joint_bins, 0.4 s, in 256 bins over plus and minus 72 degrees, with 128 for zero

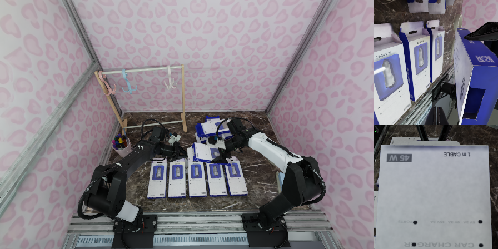R joints 21 93 71 -49 -45 -63, 281 -70 165, -3 74 -67, 100 4 0, 89. L joints -20 87 56 -26 56 -39, 272 63 166, 1 -88 -47, 3 -47 88, 0. Camera -119 65 876, 64 -1 -77, -1 -100 0

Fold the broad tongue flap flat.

121 128 128 128 128 128 226 124 127 128 157 128 105 0
